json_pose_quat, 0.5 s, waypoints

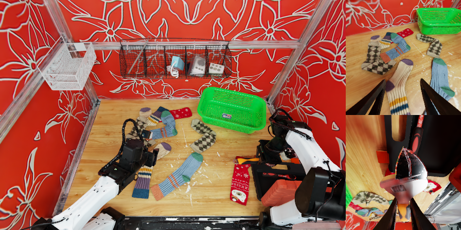R 250 -315 118, 1 18 -98, -100 -1 -2, 24. L 292 174 148, 77 -29 -56, -35 -94 0, 70. Camera -133 65 875, 65 1 -76, 0 -100 -1
{"right": {"position": [0.250, -0.315, 0.118], "rotation": [0.069, -0.709, 0.699, 0.058], "gripper": 0.024}, "left": {"position": [0.292, 0.174, 0.148], "rotation": [0.084, 0.870, -0.157, 0.461], "gripper": 0.070}}

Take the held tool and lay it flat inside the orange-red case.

{"right": {"position": [0.207, -0.391, 0.111], "rotation": [0.060, -0.675, 0.732, 0.064], "gripper": 0.000}, "left": {"position": [0.288, 0.179, 0.137], "rotation": [0.077, 0.879, -0.154, 0.445]}}
